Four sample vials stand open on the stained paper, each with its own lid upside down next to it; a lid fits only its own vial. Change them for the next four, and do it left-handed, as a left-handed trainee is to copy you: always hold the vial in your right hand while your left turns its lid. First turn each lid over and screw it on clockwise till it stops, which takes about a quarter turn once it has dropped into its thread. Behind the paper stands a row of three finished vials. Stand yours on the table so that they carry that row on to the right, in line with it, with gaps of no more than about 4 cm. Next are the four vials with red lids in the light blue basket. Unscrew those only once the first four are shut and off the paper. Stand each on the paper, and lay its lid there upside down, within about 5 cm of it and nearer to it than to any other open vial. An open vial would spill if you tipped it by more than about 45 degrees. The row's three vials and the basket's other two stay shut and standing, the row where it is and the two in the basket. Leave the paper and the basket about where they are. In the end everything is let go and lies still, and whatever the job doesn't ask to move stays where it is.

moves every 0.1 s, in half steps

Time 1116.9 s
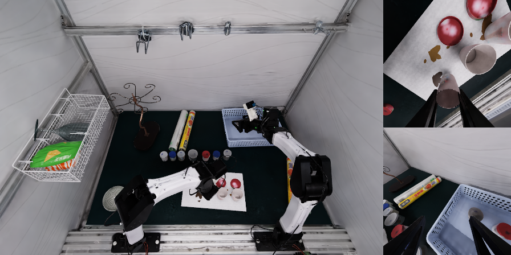C552 R569683406447549569583514554078 L521713316514599508567496426039

R645592575435566465500 L499530513508498501490
R645596568437568467500 L498522511507498503490
R640608557438568468496 L494514509506498505504
R636624545439568470500 L493510507506498505500
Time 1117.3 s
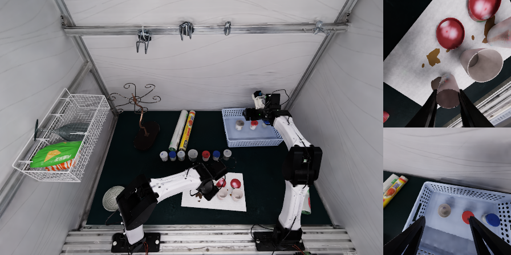C552 R589687422478569569597508522077 L522715316515598509567496426038

R610624522445556475495 L490508507505498506490
R587614504452544481500 L489506505505498506490
R554592483462528488500 L488506504505498506504
R532564479474518494500 L486506505505498506500
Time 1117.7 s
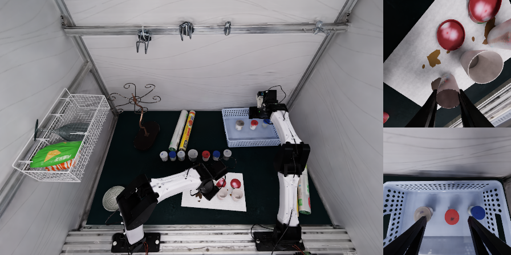C552 R600697426498580560600501503074 L522715317515598510568497426039

R519550479480510497500 L488506504503498508490
R515542487486508498500 L491504501502500506490
R511538492489506498500 L494502499
R510536493490504500500 L497500500501500502504
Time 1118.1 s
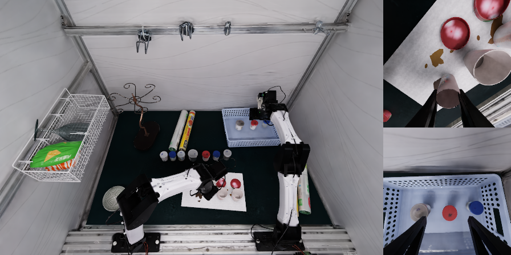C552 R601699424500582557600499500074 L521716318513598512568500427038

R508534494491502501500
R506530498493502500500 L500500497500500500490
R504520499
R503506500
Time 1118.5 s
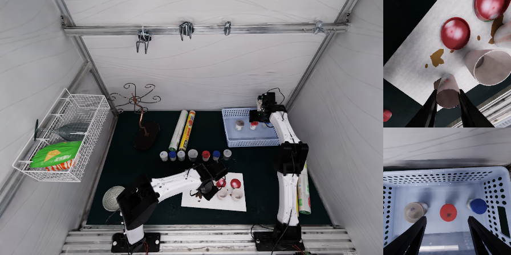C552 R602704423501585553600500499074 L521716318513598512568500427038

R498496501 L500500497500500500504
R500490503
R500490503 L499500498500500500490
R500490503
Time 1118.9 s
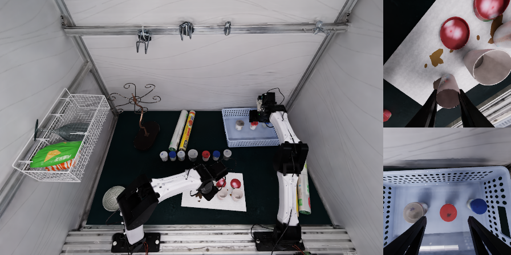C552 R602703423501585553600500499074 L521716317513598512568500427039

R498494501
L500498500500500500504
hold
R501514502 L501500502500500500490
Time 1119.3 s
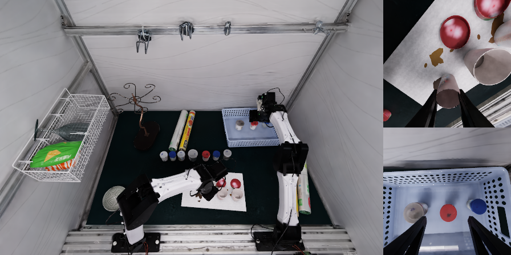C552 R602703424501585553600500499074 L521716317513599512568500427039

R502532503 L501504502
R504552502 L501504502500502500534
R505558504 L501504502500502500535
R506542508 L500502500500500500522
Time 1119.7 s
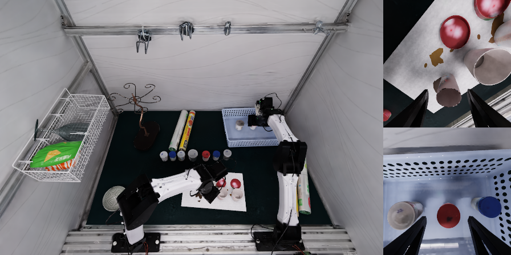C552 R602714422501587550600500499074 L521716317513599512568500427071

R504524512510500500500
R502508513510500500500
R500504510508498501500
R500490510508498501500 L500488500
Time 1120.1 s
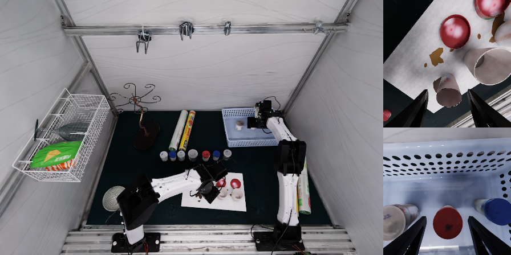C552 R602717423501585552600500498074 L521716317512599512568500427072

R500490507506498501500 L500472500
R500492503 L501446502
R500492500 L505420504
R498492501 L485412511502496496500
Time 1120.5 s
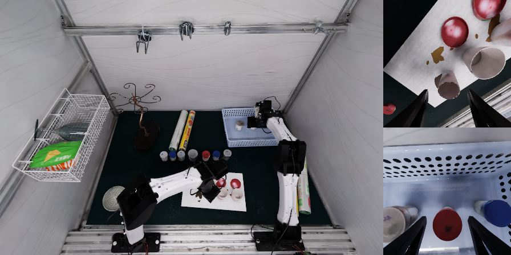C552 R603717424501585553600500498074 L521712317511599511568500427072

R498492501 L458420513499490498500
R498494501 L405448522494476502500
R500494500 L370470535492464503500
R499494498 L346490539490458503500
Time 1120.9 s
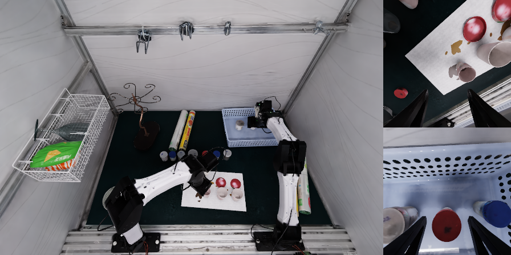C552 R603718424501585553600500498074 L507706322508599511578501437072

R499494498 L340502531486460505500
R497490500 L349504530487462502500
R498488501 L353504529487464502500
R498488501 L359504527488466501500
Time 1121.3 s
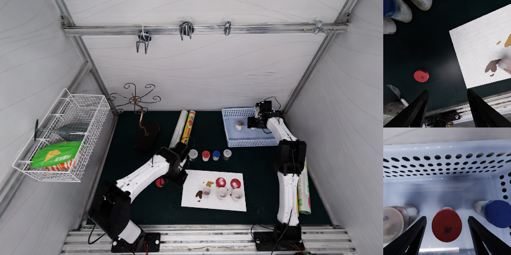C552 R603718424501585553600500499074 L480708329501600506591502460072

R500490500 L364502526488468501500
R500494500 L397500517492478499500
L427498508493488497500
L467496499495498496500
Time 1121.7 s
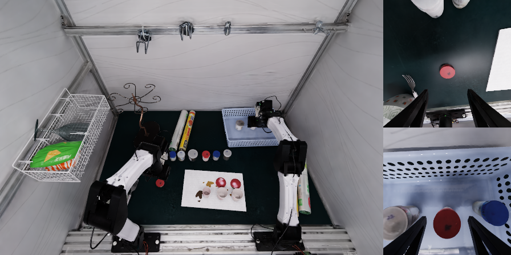C552 R603716424501584554600500499074 L463709333498600502597502475072

R499506498 L490496493495504496500
R499504498 L500494493496504495500
R500504500 L500494493
L501494494
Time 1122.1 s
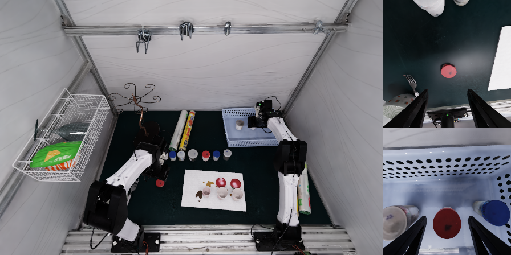C552 R603716424501584553600500499074 L462709333498600501596502473072

L501494494
L501494494
L500494497
L502494499
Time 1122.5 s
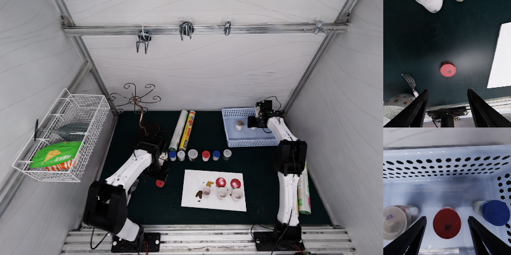C552 R603716424501584553600500499074 L462709332500600499596500473072

L501494502
L501496502
L500496503
L500496503
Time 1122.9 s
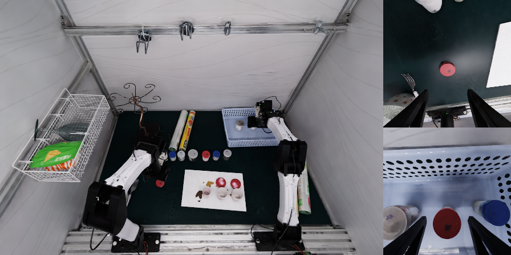C552 R603716424501584554600500499074 L462709332500600500596500473072

hold
hold
hold
hold
R499504498
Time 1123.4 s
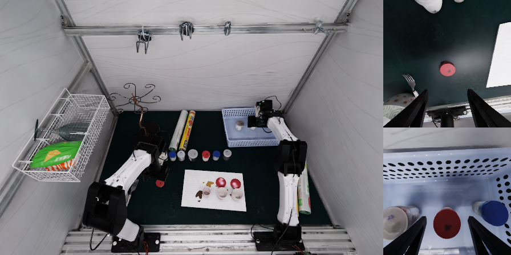C552 R603716424501584554600500499074 L462709332500600500596500473072

R499504498
R499506498
R499504498500500500460 L501516504
R499504498500500500460 L501532504
R500504497500500500478 L502556506
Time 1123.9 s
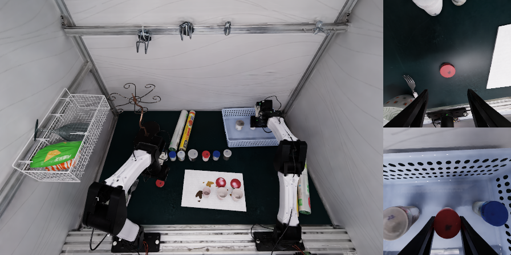C552 R603716424501584554600500499041 L462710333501600501596500473072

R500506497500500500493 L500576503
R500506497500500500493 L501582504
R500506497499500498493 L502580506
R499482496 L501566509
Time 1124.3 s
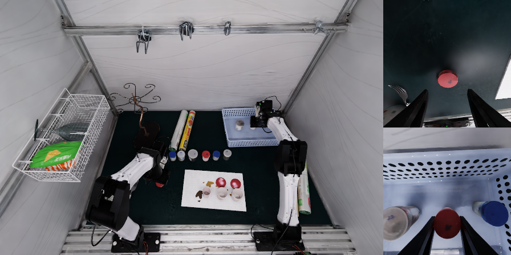C552 R603716424501584554600500499041 L462720332500600500596500473072

R500456497 L501556509
R500418497504502499490 L502544506
R502384499513500501490 L501538502
R502370496517500500490 L499530498
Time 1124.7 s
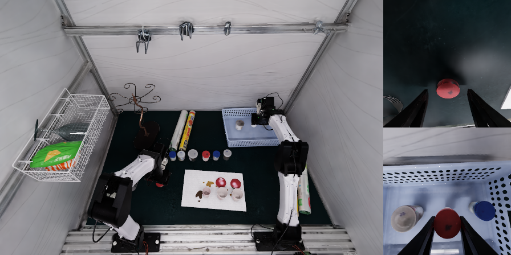C552 R603709424501583555600500499041 L462724334501600502596500473072

R501350494520500500490 L499524496
R499342486526500499490 L498522494
R499350474529502499490 L497522492495500504500
R492380444526500499490 L497522490495500504500
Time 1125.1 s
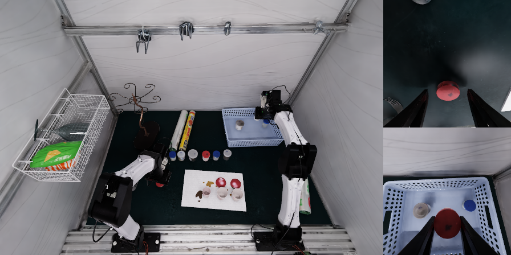C552 R603690421501578563600499499041 L463724334501600503596500473072

R485406432529498499490 L497522490494500502500
R455440427523490498490 L497518490494500502500
R427456429519484499490 L499510496
R390468436516476498490
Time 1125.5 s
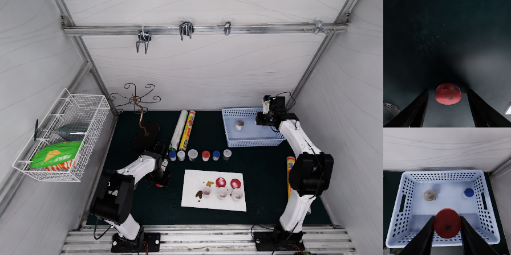C552 R596685405499575566600499503041 L462727333500600500596500473072

R371480433510472497490
R369488427505470496490
R373492426505472496490
R378494423502472496490
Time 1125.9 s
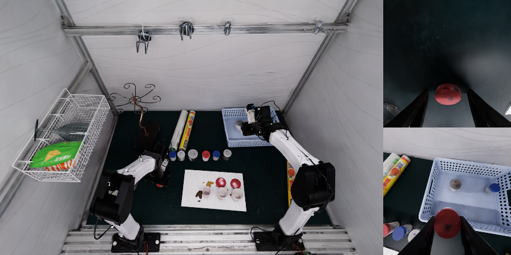C552 R574687391487576564598499521041 L462727333501600501596500473072

R381498420502474496490
R381498420500476497490
R382502418499476496490
R382502418498478497490
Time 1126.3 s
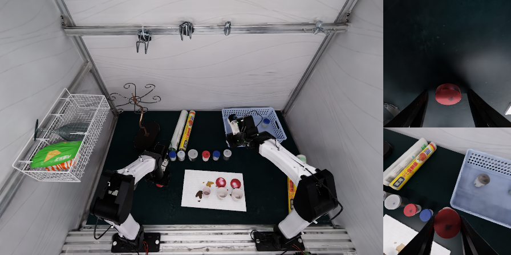C552 R552689377477578559592497539041 L462727333501600501596500473072

R383506416496478498490
R385510415494480499490
R388512413493480497490
R387514411492480496490
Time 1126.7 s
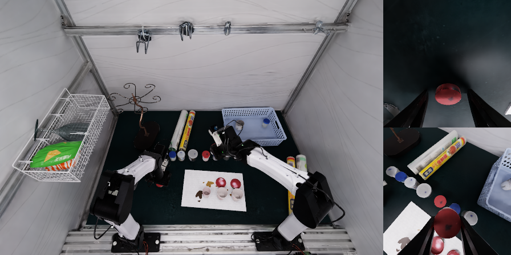C552 R530691362469580552584498554041 L462727333501600501596500473072

R387516411492480496490
R388522416491480494490
R387526421491482494490
R400534436492486496490
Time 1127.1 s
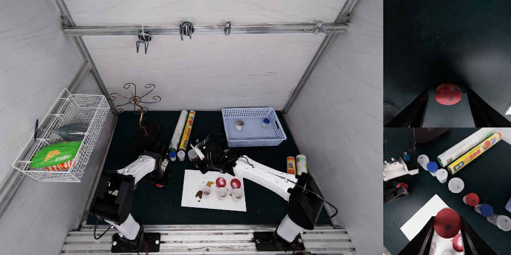C552 R511695347463583542574499567041 L462727333501600500596500473072

R417538449495490496490
R449554473
R464562494500500500490
R479566508
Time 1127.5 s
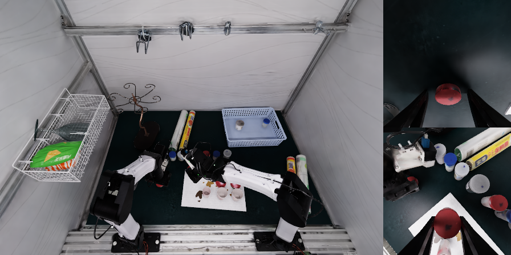C552 R503704340462585537570500571041 L462727333501600500596500473072

R490574510
R490564510
R488550511
R487530512505504504490
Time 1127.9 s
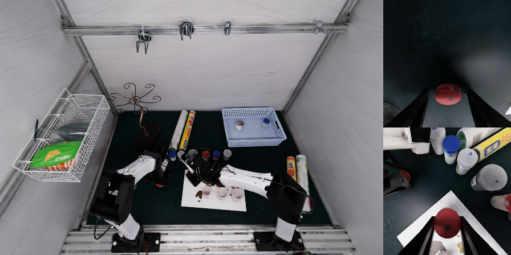C552 R503713340463585537570500571041 L462727333500600500596500473072

R488522511504504502490
R491514509503504500504
R495512506502504499490
R496512505502504499493
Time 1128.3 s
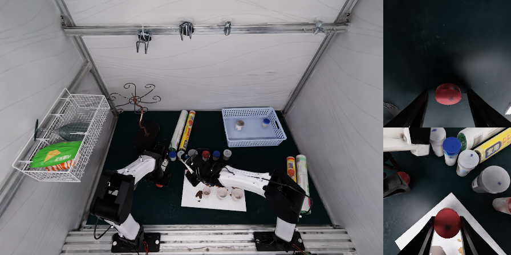C552 R502714341461584538571500571041 L462727333500600500596500473072

R498512504502504499493
R498512504500504497493
R500514503
R500512503
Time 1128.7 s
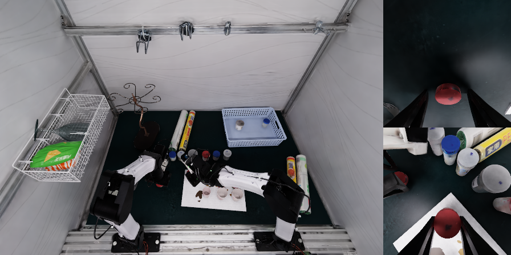C552 R502715341462584539571500570041 L462727333500600500596500473072

R497504502
hold
hold
hold
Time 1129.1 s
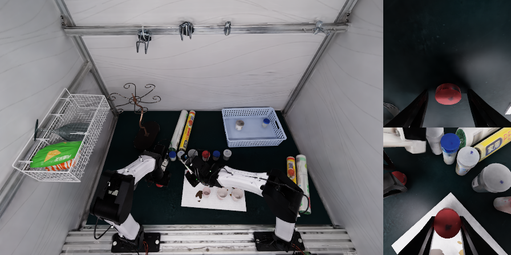C552 R502716341463584539572499569041 L462727333500600500596500473072

hold
hold
hold
R502502499
R502504499
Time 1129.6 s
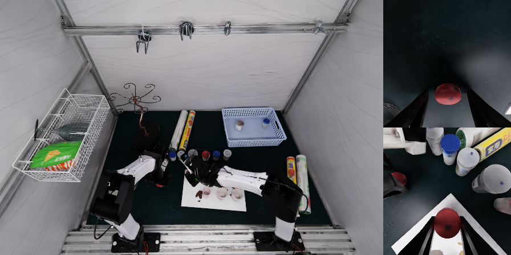C552 R501716341463584539572499569041 L462727333500600500596500473072

R502504499500500500534 L500500500500500500463
R502504499500500500534 L500500500500500500463
R502504499500500500522 L500500500500500500480
L500500500500500500493
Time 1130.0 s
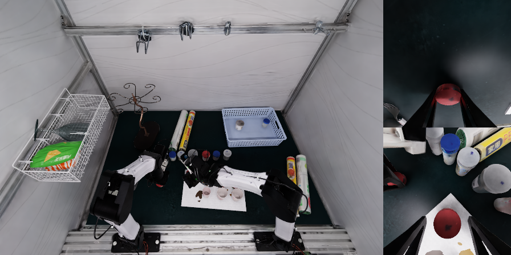C552 R501716341463584539572499569074 L462727333500600500596500473042

L500500500500500500493
L500500500500500500493
R502488499 L500476500
R502474499 L500454500
R502446499 L503418500
R502418499 L505384511508500497490
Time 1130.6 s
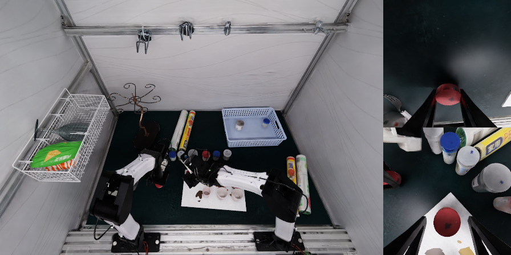C552 R502715341464585538572499569074 L462722332500600497596500473042

R510402500488500518500 L527376513524512482490
R522396496477502534500 L545386507534520468504
R540406491454502560500 L574408504548536451500
R553418491436504578500 L601424506559550435490
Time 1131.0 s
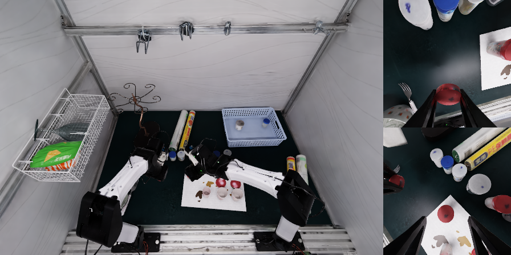C552 R506702343451581531573519566074 L467707333514598514593491465042

R556434479423500592505 L617434512568558427490
R541434468418494601505 L629428525578562420504
R528422463419490610505 L638414538587564415500
R523404464422490615500 L642402543593564413490
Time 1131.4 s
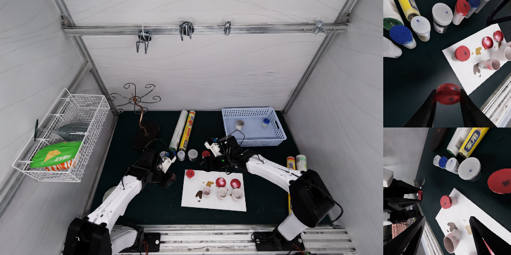C552 R518700344421561508559571539079 L481704331551580531575475439042

R525392467428490616500 L644388542596564411490
R529384469432490615500 L642374541599564409504
R521386475453488595500 L636364535602564409500
R518394480469486577500 L631360529602562409490
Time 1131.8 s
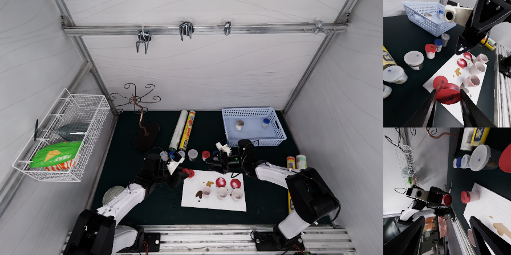C552 R522693342402519501519598506080 L498699335582545535549476416042

R513418481482484554500 L609368518592554419490
R512438479493486535500 L592374508583548428504
R511448485502490520500 L568386498571538441500
R508458487508492511500 L545398490557528456490
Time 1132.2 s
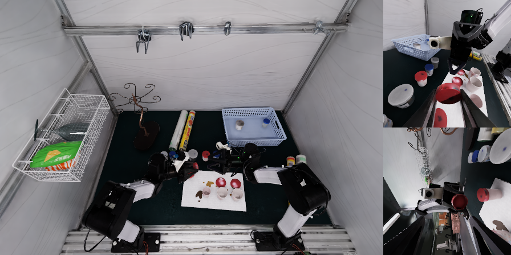C552 R522686341400502497502600498080 L510693339595516528530485406042

R506474488507494507500 L524410485547518469490
R507482490506494505500 L509420486536512479504
R507486493505496504500 L506440488527508486500
R507492493504496502500 L506456488520506490490
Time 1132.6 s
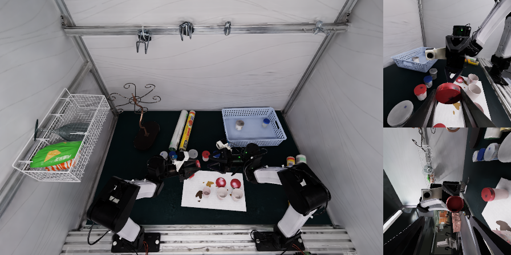C552 R523684341400499495499600500080 L511687339597505525525494403042

R504496495 L505464489517506493490
R502498496 L504468492513504493504
L503474493511502495500
L500482497508502497490
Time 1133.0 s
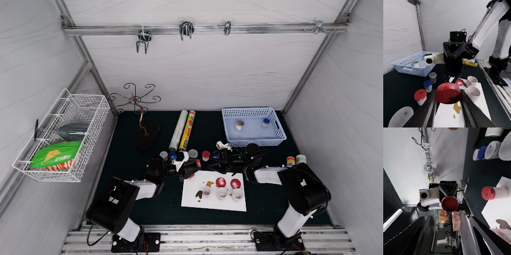C552 R523684340400499493499600500080 L512683337597501523523499403042

L500492500
L501500502500500500504
L500502503
L500502503498498501490
